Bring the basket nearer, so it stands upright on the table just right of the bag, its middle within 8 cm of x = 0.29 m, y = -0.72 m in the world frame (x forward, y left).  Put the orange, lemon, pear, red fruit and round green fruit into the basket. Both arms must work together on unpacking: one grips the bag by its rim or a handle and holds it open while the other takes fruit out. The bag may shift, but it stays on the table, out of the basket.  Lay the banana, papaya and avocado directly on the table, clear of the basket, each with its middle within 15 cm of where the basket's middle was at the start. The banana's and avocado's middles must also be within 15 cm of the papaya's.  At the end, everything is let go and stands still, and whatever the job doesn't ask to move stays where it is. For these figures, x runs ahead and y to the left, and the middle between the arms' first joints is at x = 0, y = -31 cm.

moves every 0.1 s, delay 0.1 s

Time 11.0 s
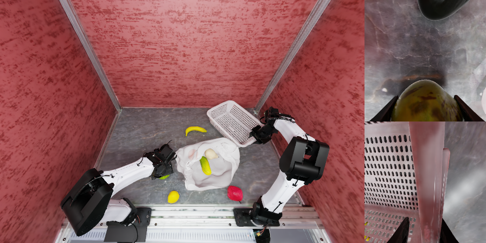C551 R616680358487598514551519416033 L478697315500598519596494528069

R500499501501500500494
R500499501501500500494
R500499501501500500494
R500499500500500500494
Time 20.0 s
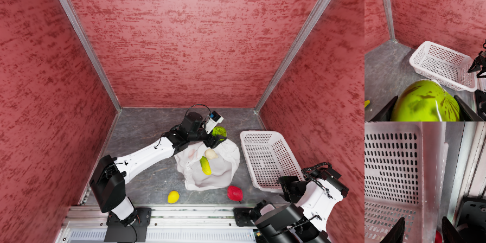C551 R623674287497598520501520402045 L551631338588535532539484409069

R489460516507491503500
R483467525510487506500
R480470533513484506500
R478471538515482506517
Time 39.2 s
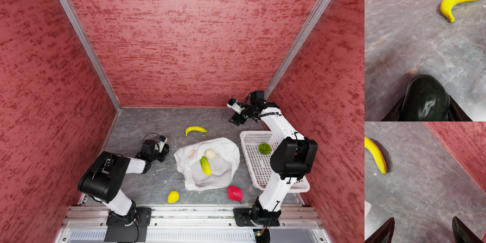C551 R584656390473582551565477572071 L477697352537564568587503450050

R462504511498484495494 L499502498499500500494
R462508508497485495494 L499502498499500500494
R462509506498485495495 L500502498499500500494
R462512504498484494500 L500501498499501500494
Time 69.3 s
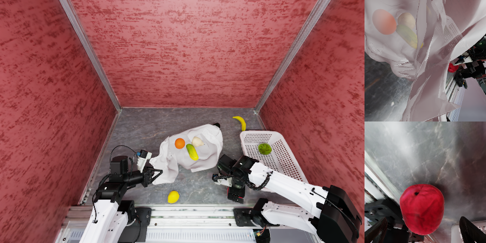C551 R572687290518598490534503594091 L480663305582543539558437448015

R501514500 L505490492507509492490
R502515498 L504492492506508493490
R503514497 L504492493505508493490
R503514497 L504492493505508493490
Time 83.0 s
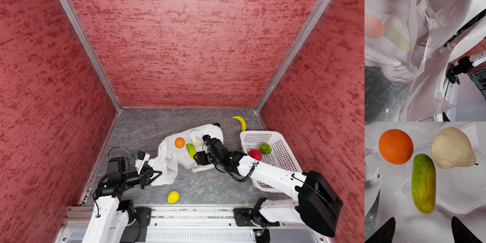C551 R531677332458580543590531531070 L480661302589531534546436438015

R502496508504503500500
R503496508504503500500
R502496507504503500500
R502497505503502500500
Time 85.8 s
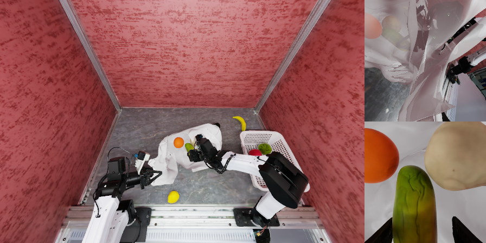C551 R523690343459578547591530529070 L480661302589531534546436438015

R494502501500500500495
R494502501500500500495
R495501500500499500494
R496501499499499501494
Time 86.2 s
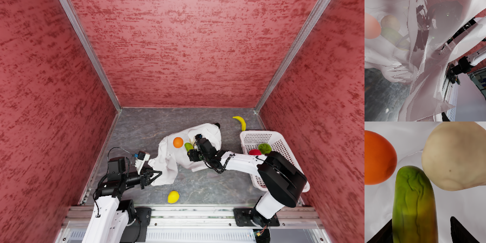C551 R523691344460578548591529529065 L480661302589532534546436438015

R497501498499499501494
R498501498499499501494
R499501499499499500494
R499501499499499500494
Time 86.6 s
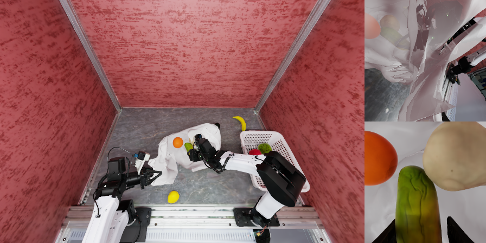C551 R522691344460578548591529529056 L480661302589532534546436438015

R500501499499500500494
R501501499500500500494
R501501499500500499494
R502501499500500499494
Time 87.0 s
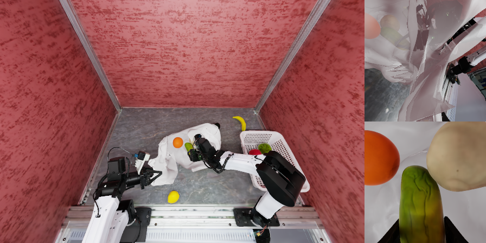C551 R521691343459578548591530530048 L480661302589532534546436438015

R502501499500500499494
R502501499500500499494
R502501499500500499494
R502501499500500499494
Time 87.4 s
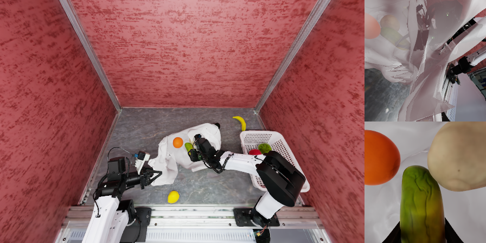C551 R521691343459578548591530530041 L480661302589532534546436438015

R502501499500500500494
R502501499500500500494
R502501499500500500495
R502501499500500500507
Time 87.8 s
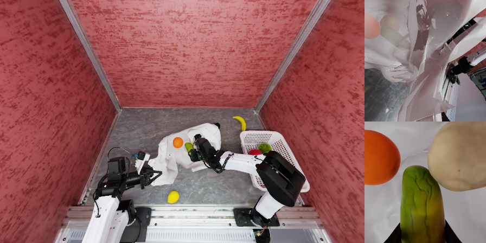C551 R521691343459578548591530530039 L480661302589532534546436438015

hold
hold
hold
hold
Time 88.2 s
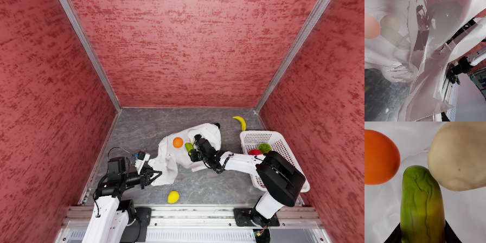C551 R521691343458577548591530530039 L480661302589532534546436438015

hold
R502498499
R503496498
R509484491
R515473485
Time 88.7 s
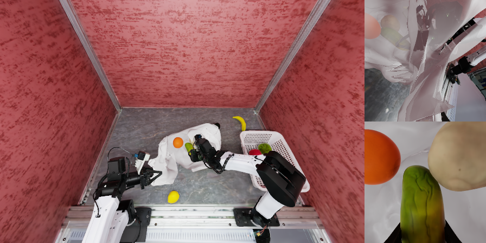C551 R521691343458577548591530530039 L480661302589532534546436438015

R517462482
R515455483
R514456484500501500500
R515459482499502498500
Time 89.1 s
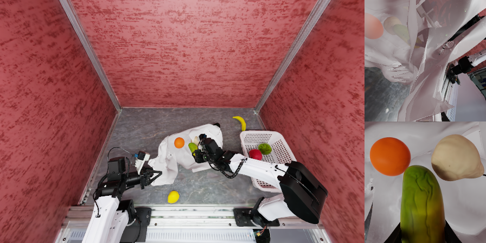C551 R527680337458578548591530530039 L480661302589531534546436438015

R516459482499503497500
R515454484500503497500
R518452487500504497500
R521453489500505497500
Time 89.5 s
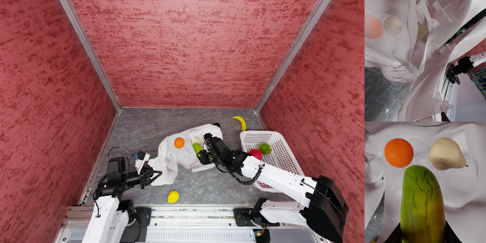C551 R532669330461580546592528528039 L480661302589531534546436438015

R528458491500505496500
R533461493500505496500
R539466497500506496500
R543468501500505496500
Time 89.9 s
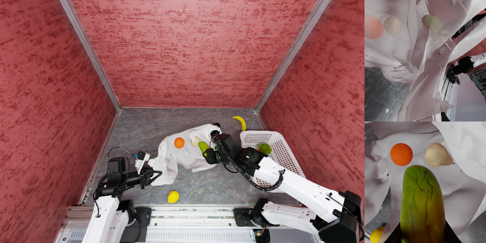C551 R540658326465582546593526525039 L480661302589531534546436438015

R543473505500504496500
R542475507500502497500
R539479511500501497500
R537480514
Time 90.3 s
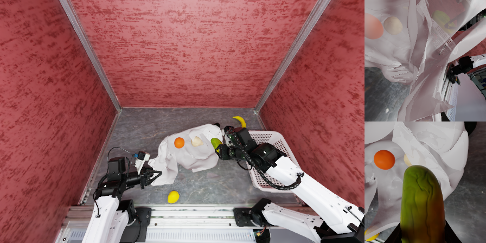C551 R555652328474584547596521517039 L480661302589531534546436438015

R534482520502498498500
R531484525502498498500
R525487532502497498500
R522490536501497498500
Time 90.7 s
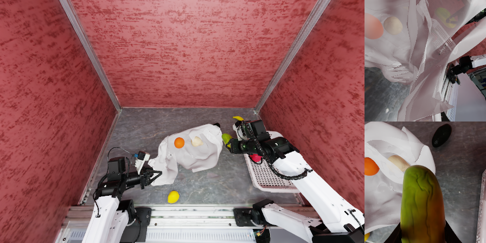C551 R569650334479586547598518512039 L480661302589531534546436438015

R518492540502498498500
R516492543503498498500
R513492546503499498500
R512492549504499498500
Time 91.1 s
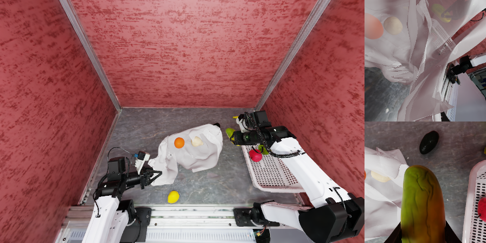C551 R576651345483588544598514510039 L480661302589531534546436438015

R510494551504500498500
R510495552505501498500
R510497553505501498500
R511499554505502498500
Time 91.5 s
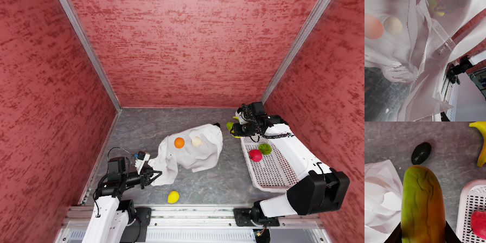C551 R580653358485590542599512509039 L480661302589531534546436438015

R512501553505502497500
R512504553505503497500
R513507551505503496500
R514510551504504496500
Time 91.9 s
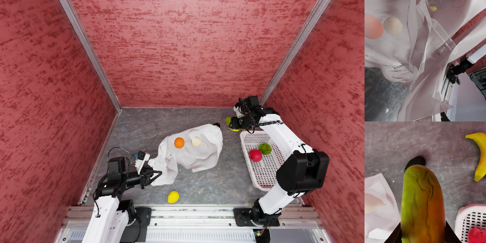C551 R582658372488590541599510507039 L480661302589531534546436438015

R516514548504504496500
R516517547504504496500
R517521543504504495500
R517523542505504495500
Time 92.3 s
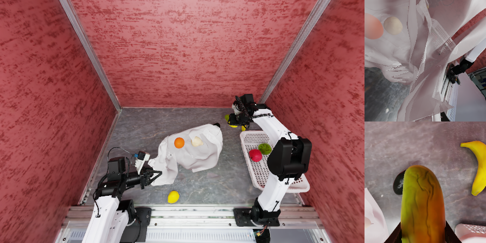C551 R586665383492591540600507504039 L480661302589531534546436438015

R516525539505504495500
R516527538505504495500
R515528536505504495500
R514527533505504496500
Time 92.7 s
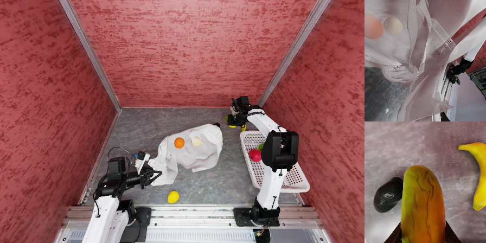C551 R589677391497592539600503501039 L480661302589531534546436438015

R512518527506503497500
R510514525506503497500
R509510523507502498500
R508512520506502498500
